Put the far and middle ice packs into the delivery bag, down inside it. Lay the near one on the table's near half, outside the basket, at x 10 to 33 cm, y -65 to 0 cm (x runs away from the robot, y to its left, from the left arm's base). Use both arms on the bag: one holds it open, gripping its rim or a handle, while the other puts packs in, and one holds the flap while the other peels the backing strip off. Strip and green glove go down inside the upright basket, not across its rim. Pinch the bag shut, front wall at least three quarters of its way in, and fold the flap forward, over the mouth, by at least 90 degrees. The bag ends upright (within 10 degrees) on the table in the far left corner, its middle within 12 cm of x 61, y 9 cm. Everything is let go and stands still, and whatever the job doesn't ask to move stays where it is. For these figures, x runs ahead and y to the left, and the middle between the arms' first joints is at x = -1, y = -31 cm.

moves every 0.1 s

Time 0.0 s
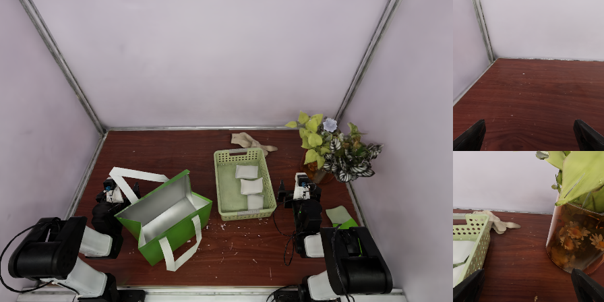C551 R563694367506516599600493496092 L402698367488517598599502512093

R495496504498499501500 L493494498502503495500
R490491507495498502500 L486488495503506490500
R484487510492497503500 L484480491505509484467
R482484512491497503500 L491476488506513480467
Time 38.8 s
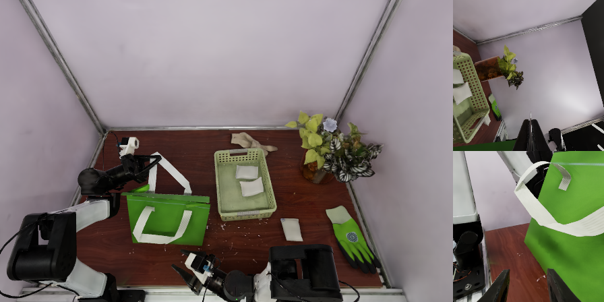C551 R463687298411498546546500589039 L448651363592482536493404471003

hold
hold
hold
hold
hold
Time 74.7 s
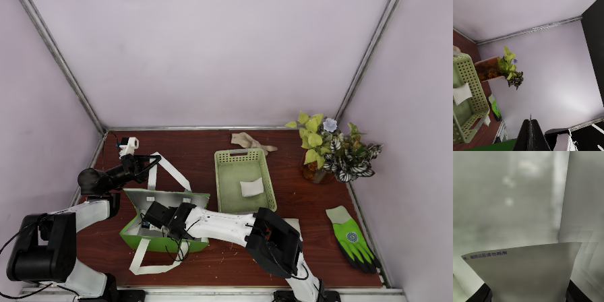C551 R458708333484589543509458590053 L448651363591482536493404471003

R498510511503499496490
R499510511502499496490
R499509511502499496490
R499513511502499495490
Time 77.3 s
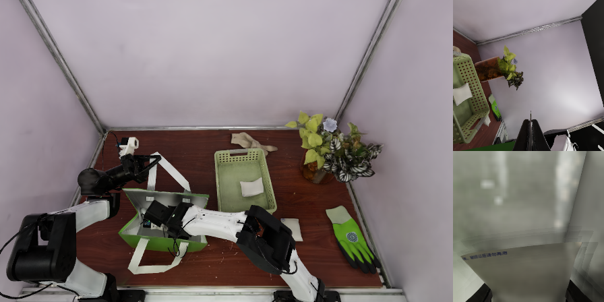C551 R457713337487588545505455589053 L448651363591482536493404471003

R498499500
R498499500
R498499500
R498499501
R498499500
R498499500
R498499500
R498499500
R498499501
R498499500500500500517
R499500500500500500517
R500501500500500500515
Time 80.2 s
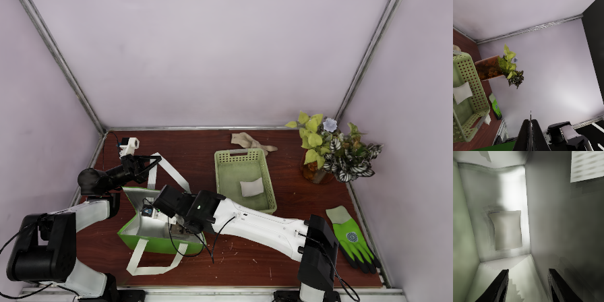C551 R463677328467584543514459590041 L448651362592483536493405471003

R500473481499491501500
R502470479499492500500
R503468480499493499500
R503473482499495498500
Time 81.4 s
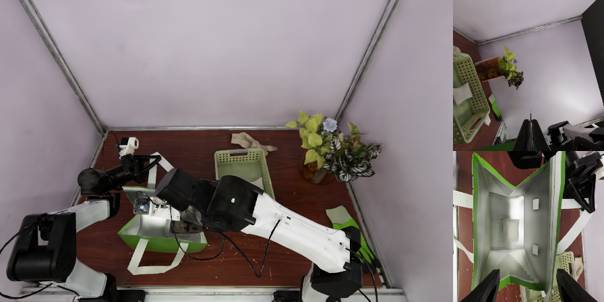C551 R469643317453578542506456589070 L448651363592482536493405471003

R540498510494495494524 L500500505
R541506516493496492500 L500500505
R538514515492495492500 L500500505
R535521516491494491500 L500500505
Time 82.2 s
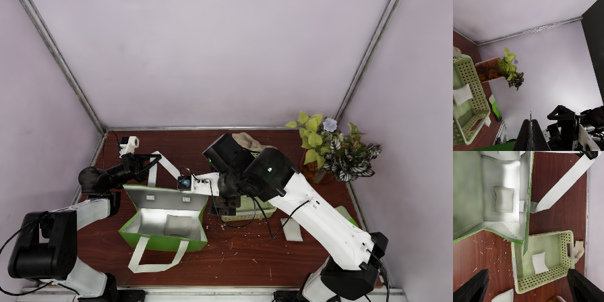C551 R492645331462585535501462593083 L448651364591482536493405471003

R521524513491496493500
R518526511491495494500
R517530514490495494500
R522536520488496493500
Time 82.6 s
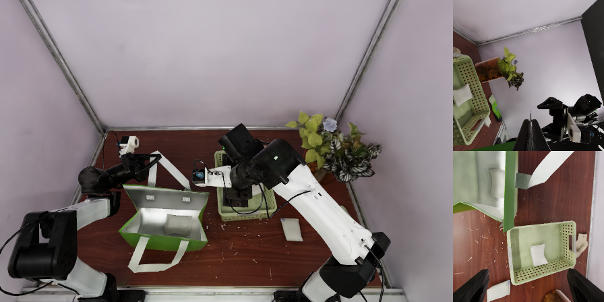C551 R500649337466588532500466594083 L448651364591482536493405471003

R516531515490497494500
R512535515489495494500
R511539516488495494500
R515544522486496494500
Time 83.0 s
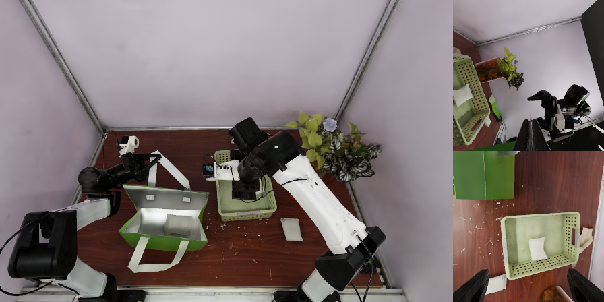C551 R506656344471591528498470595083 L448651364591482536493405471003

R512538517488497495500
R509538515488496496500
R509539516488496497500
R512544521487496496500
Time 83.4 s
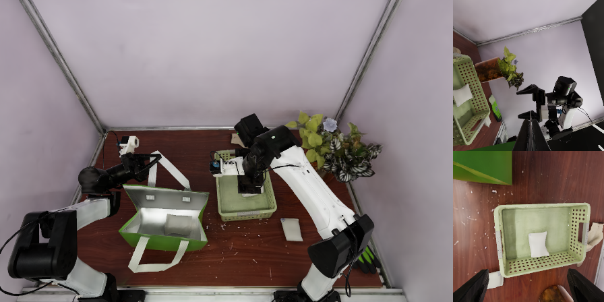C551 R511663351475594522496477597083 L448651364591482536493405471003

R510539517489497497500
R509540516489497497500
R509539516489496498500
R512544521488497498500
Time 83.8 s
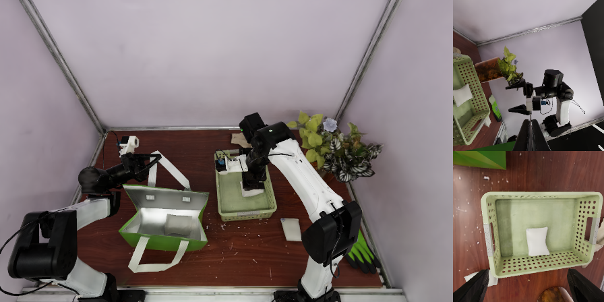C551 R515672358479597516495483598083 L448651364591482536493405471003

R509539515489497499500
R509537515490497499500
R509535515490497500500
R512540518489497500500
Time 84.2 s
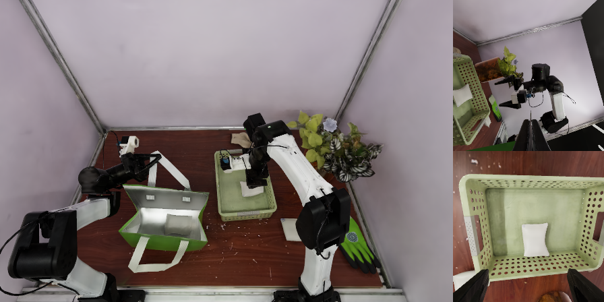C551 R519681365482598511493488599083 L448651364591482536493405471003

R510537515490498500500
R508532511491498501500
R506526508492497501500
R505525507492498501500
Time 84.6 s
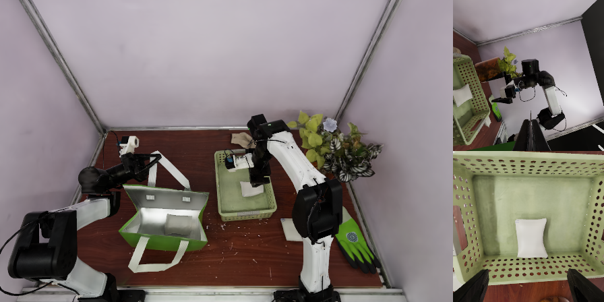C551 R523688370484598507492492599083 L448651364591482536493405471003

R506526506492498501500
R505525503491499501500
R504521502492499502500
R503519501492499502500
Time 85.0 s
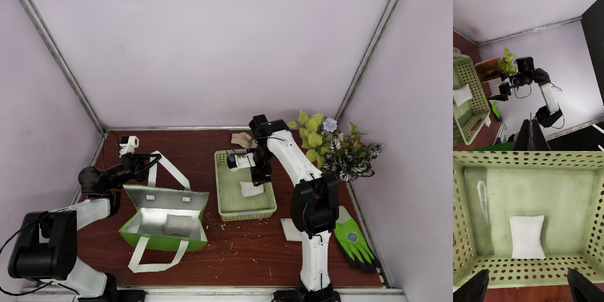C551 R525692373485599505492494599083 L448651364591482536493405471003

R503519499492499502500
R502520499492499502500
R503521499492499502500
R502519498492499502500
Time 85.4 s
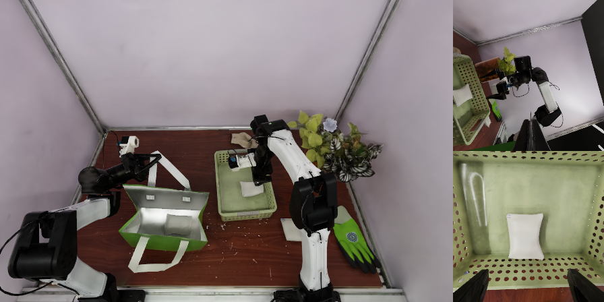C551 R526694374485599504491495599083 L448651364591482536493405471003

R501516497493500502500
R499514495493500502500
R499513494493500502500
R499513494493500502500
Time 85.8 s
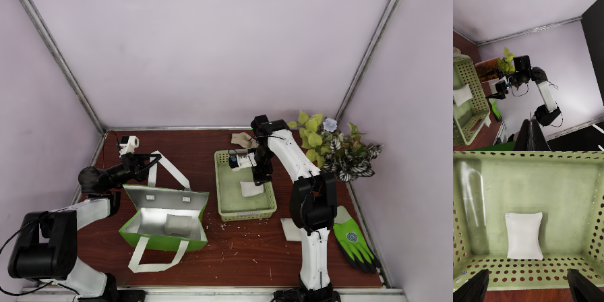C551 R526695375485599504491495599083 L448651364591482536493405471003

R499513494493500502500
R500512494493500502500
R500508495495500501500
R500503495497500501500
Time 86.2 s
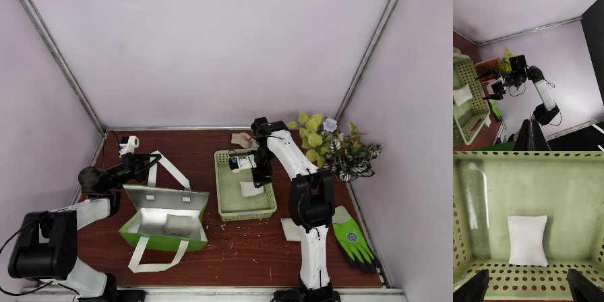C551 R526698374484599499491500600083 L448651364591482536493405471003

R500500496
R500499497
R501499498
hold
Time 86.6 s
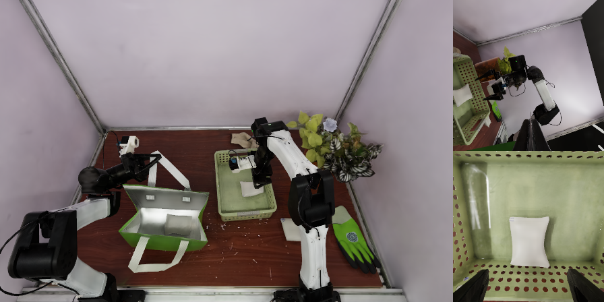C551 R526698374483599498491501600083 L448651364591482536493405471003

hold
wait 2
R502514501501499493500
R503529502501498486500
R503540503502498485500
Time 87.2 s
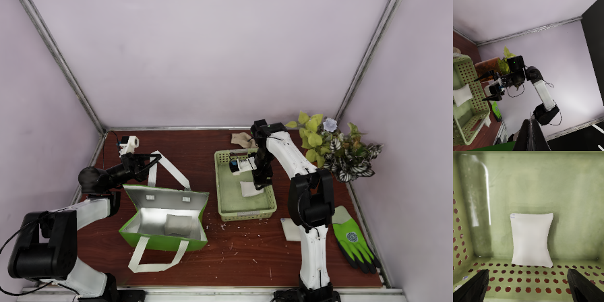C551 R527701373488599497490502599083 L448651364591482536493405471003

R500544505502498488500
R499536506502499492500
R500530509503500495500
R499526509504501497500
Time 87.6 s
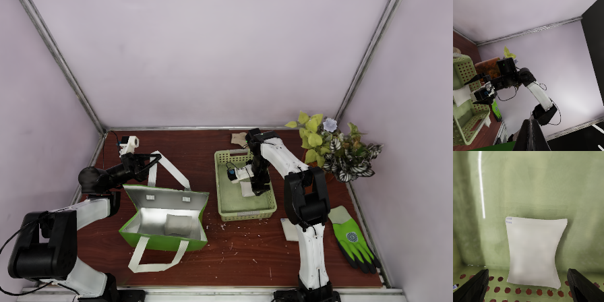C551 R528711373495600496488503599083 L448651364591482536493405471003

R498526507503501497500
R498523506502501497500
R497520506502501497500
R497518505502501498500
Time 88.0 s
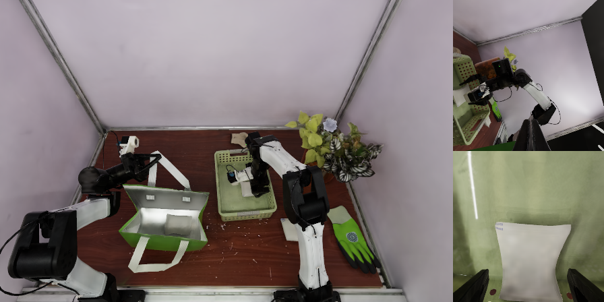C551 R528716374495600498488502599083 L448651364591482536493405471003

R497518503
R497518503
R497519502
R498519502
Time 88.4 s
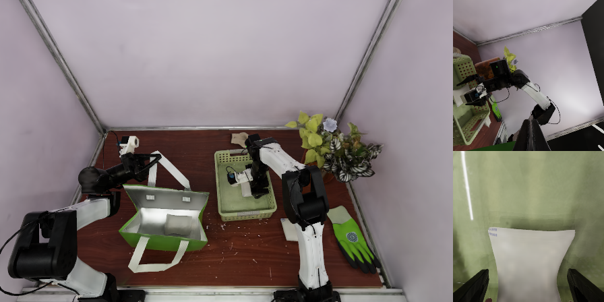C551 R528718374495600498488501599083 L448651364591482536493405471003

R498516501
R497512502
R498510502
R498509501
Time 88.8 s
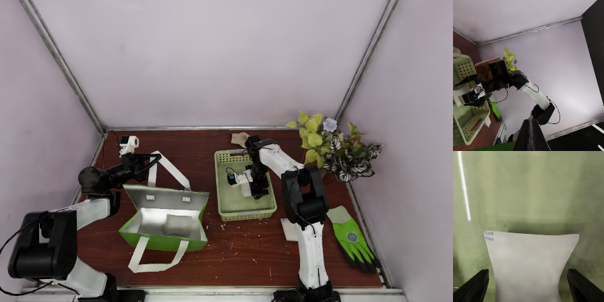C551 R528720374495600499488501599083 L448651364591482536493405471003

R498509501
R498509500
R498508500
R499505500
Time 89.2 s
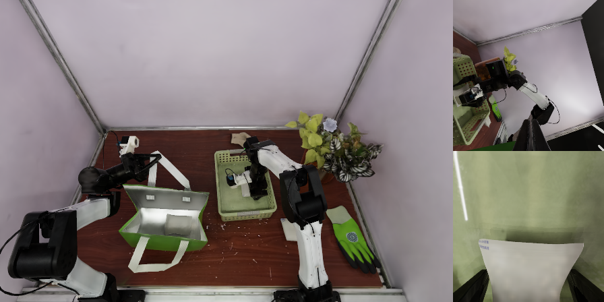C551 R527722374496600499489501599083 L448651364591482536493405471003

R500502501
hold
hold
hold
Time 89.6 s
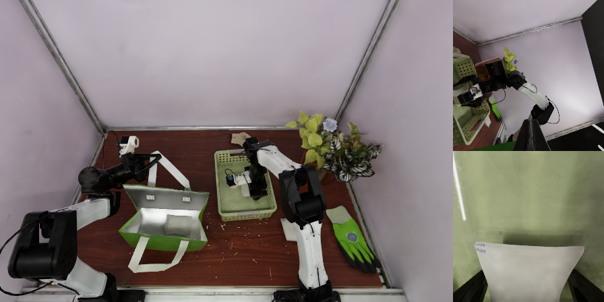C551 R527722374497600499489501599083 L448651364591482536493405471003

hold
R500500500500500500460
R500500500500500500460
R500500500500500500460
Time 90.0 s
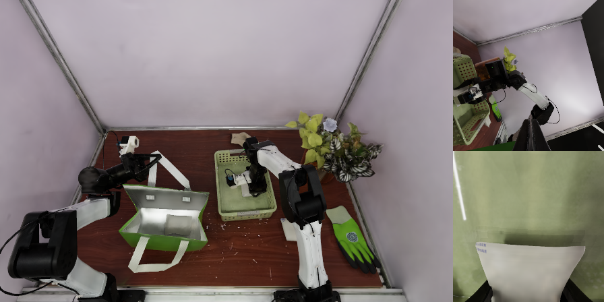C551 R527722374497600499489501599053 L448651364591482536493405471003

R500500500500499500462
R500500500500499500462
R500500500500500500462
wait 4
R498481500503500501490
R496462501506499502490
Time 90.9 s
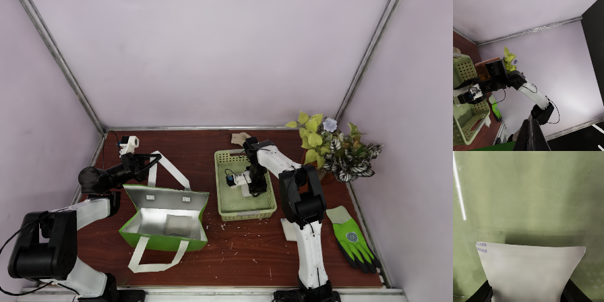C551 R527722374497600499489501599053 L448651364591482536493405471003

R493443501509500503490
R491425501512501504490
R484412499517505504490
R487431498515505503490
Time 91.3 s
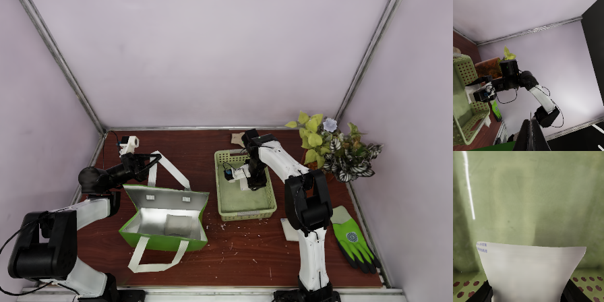C551 R524706374495600508490491599053 L448651364591482536493405471003

R485434491515509502490
R484437484515512501490
R481430477518515502490
R480424468520515503490
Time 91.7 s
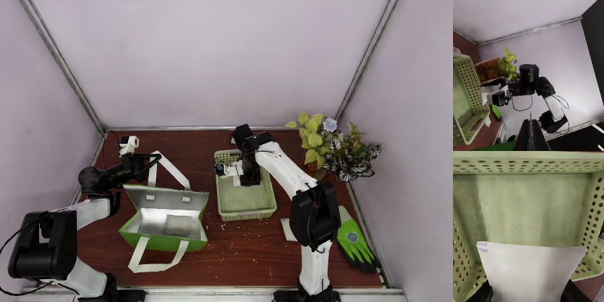C551 R517690368496597522497478597053 L448651364591482536493405471003

R483425463521515505490
R489432458518515506490
R494438457516515507490
R499441455514513509490
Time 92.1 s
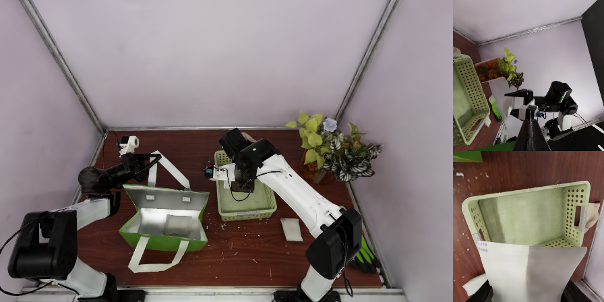C551 R510671354494593537506463593053 L448651364591482536493405471003

R502442452513511511490
R504444449511507513490
R504445447509505515490
R496450446506501517490
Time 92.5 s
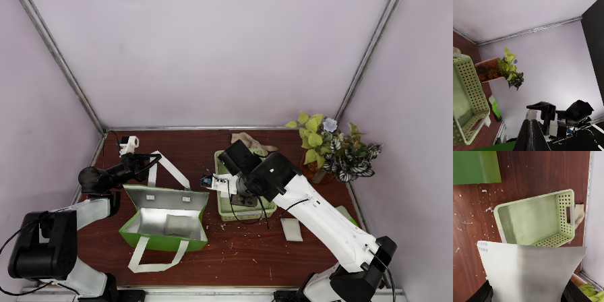C551 R508656337485588545512456589053 L448651364591482536493405471003

R488453447504498519490
R478457457503496520490
R472460467502495520490
R469464474501495520490
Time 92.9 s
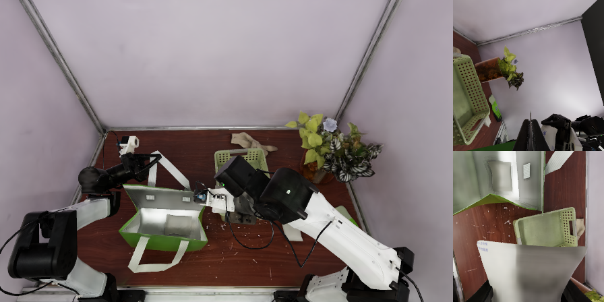C551 R501648322471585544511458590053 L448651364591482536493405471003

R477471483501497517490
R472474486500497517490
R464473488500496517490
R456471487500494519490
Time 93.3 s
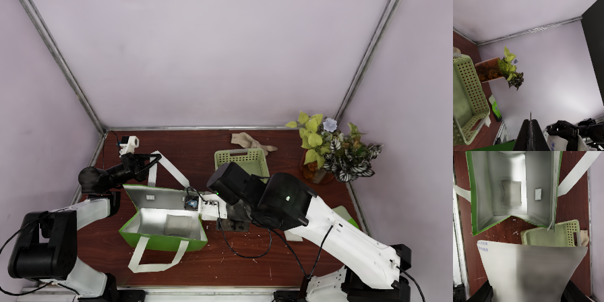C551 R494645317462584540508461592052 L448651364591482536493405471003

R462472491500495518490
R467474493500496517490
R470473495500497517490
R469473495501497516490
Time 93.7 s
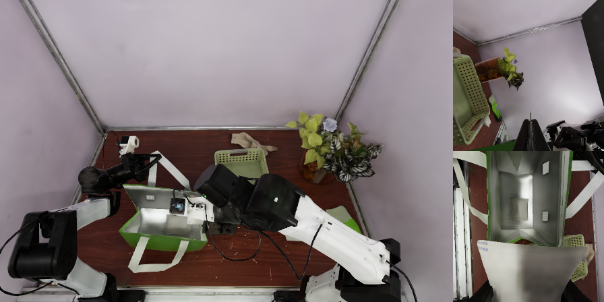C551 R486644314455582535506464593052 L448651364591482536493405471003

R472474495501497516490
R475474496501497515490
R479474497501498514490
R480474498501498514490
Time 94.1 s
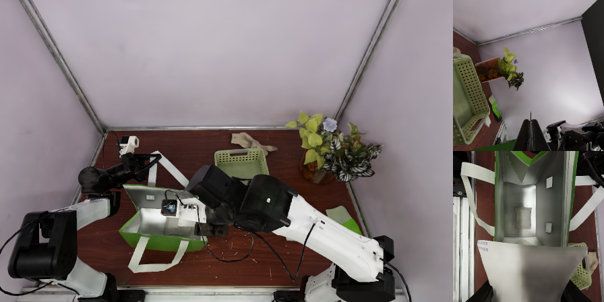C551 R481644313451581532505466594052 L448651364591482536493405471003

R480474498502498513490
R481474498502498513490
R481474497502498513490
R485475498502499513490
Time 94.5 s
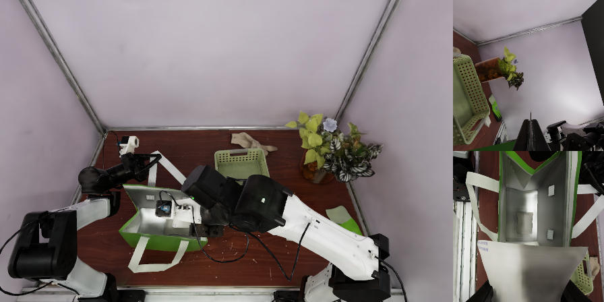C551 R478643312449580531504466594052 L448651364591482536493405471003

R488475499502500513490
R490475500502500512490
R491476501502500511490
R491477500502500511490
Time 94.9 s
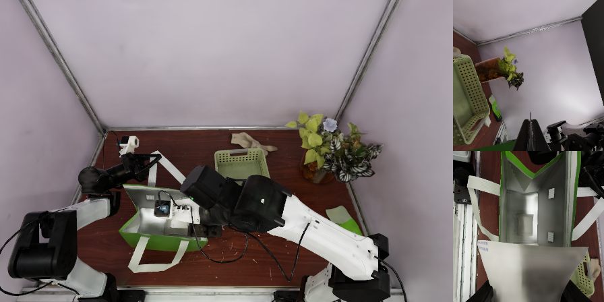C551 R477643311448580531504467594052 L448651364591482536493405471003

R491477501502500511490
R493479501502500510490
R496482500502500508490
R499487500501500505490
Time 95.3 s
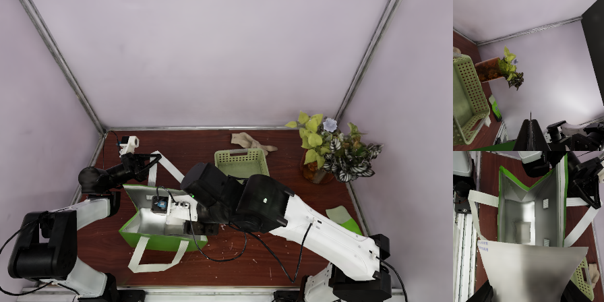C551 R475639312442575531507466594052 L448651364591482536493405471003

R501492499501500503490
R502495499
R502499500
R501502500
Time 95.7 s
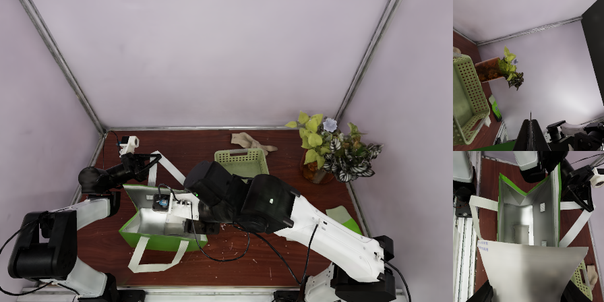C551 R475636312440573532508465593052 L448651364591482536493405471003

R501503500
R501503500
R501503500
R500503500
R500503500
R500503500
R500503500
R501503500
R492513506502501493490
R483523513504502488490
R481525514504502487490
R481531518505503486490
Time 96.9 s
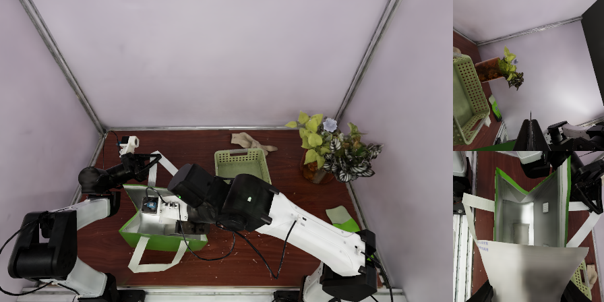C551 R469643314447578533505464593052 L448651364591482536493405471003

R484531519506504485490
R488521516506503489490
R489527516505503490490
R493533515504503491490
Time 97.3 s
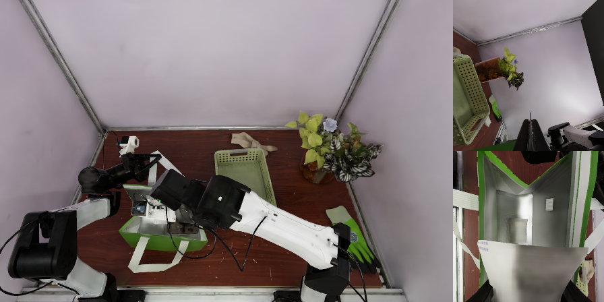C551 R465651317456582537504461592052 L448651364591482536493405471003

R495529513503502493490
R494535515501502494490
R494537516501502496490
R495540519500503497490
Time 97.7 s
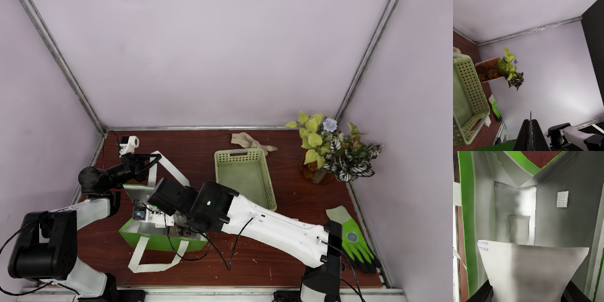C551 R464661319461584537503461592052 L448651364591482536493405471003

R496541521499504498490
R496536524500505499490
R494537523499505500490
R494539520500506498490
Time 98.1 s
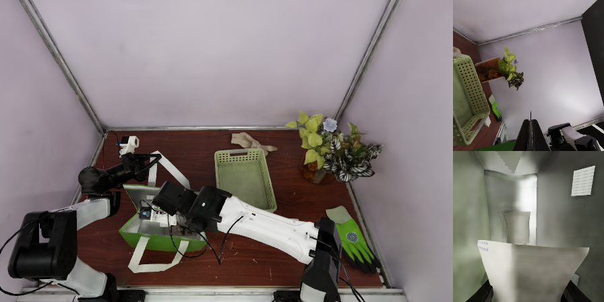C551 R464672324464585538506462592052 L448651364591482536493405471003

R495543519500507496490
R496544516499508494490
R498545516499509492490
R500545514498509492490
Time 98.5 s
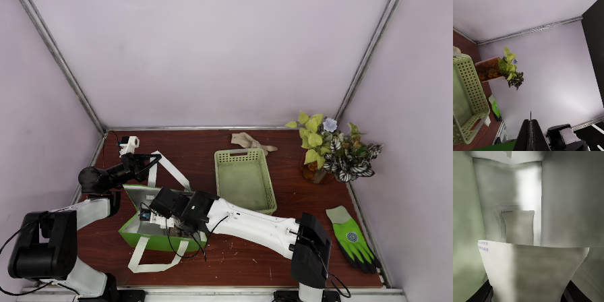C551 R462684327470588538509463593052 L448651364592482536493404471003

R501547512497508491490
R504535510498506493490
R503532511498505493490
R503529511499505493490
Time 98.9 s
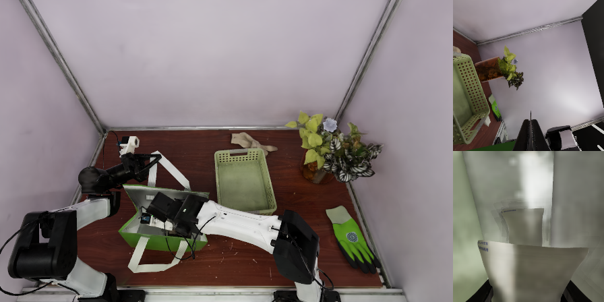C551 R461694328476590536511466593052 L448651364592482536493404471003

R503530512499504493490
R504524510499504494490
R503518511500503495490
R503515510500503496490
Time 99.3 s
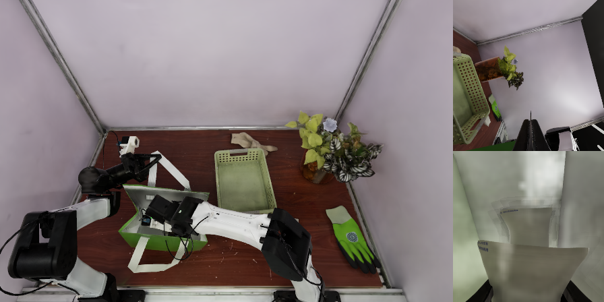C551 R460700328480592534510467594052 L448651364592482536493404471003

R503517511500502496490
R503517510500502496490
R503516510500502496490
R504516509500501496490
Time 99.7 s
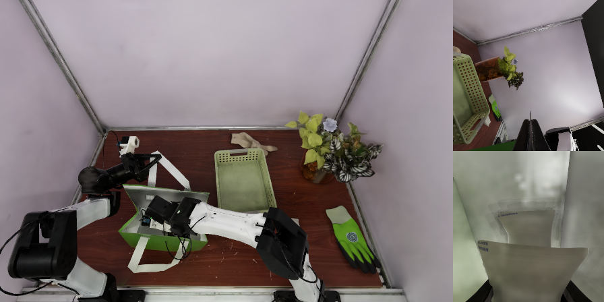C551 R459703329481592534511467594052 L448651364592482536493404471003

R504517509500501495490
R505516509500501495490
R506514508500501495490
R506511507500501496490
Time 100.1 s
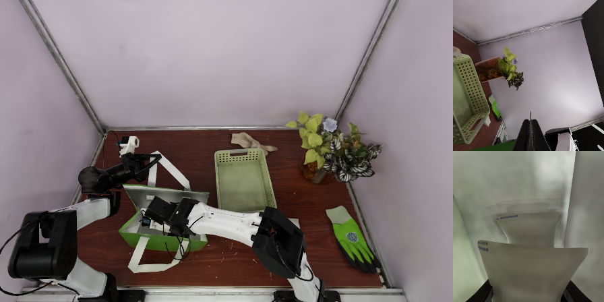C551 R459705330482592534510468594052 L448651364592482536493404471003

R506508507500501496490
R507508507500501496490
R507508507500501496490
R506507506500501496490
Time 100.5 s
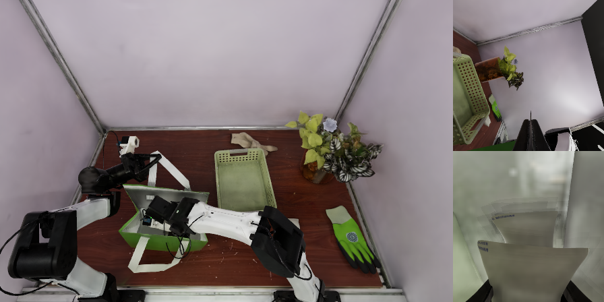C551 R459706331483593534511468594052 L448651364592482536493405471003

R505505503500500497490
R503502501
hold
hold
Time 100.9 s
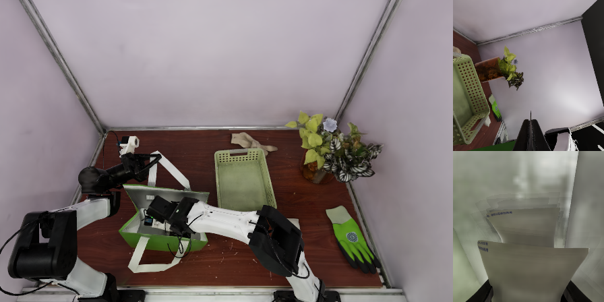C551 R460707331485593534510468594052 L448651364592482536493405471003

hold
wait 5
R499498500
hold
R499498500500500500518
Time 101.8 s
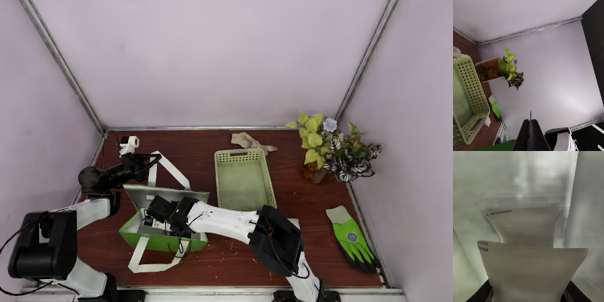C551 R460707332485593534510467594053 L448651364591482536493405471003

R500499500500500500518
R500500500500500500516
hold
R501502499
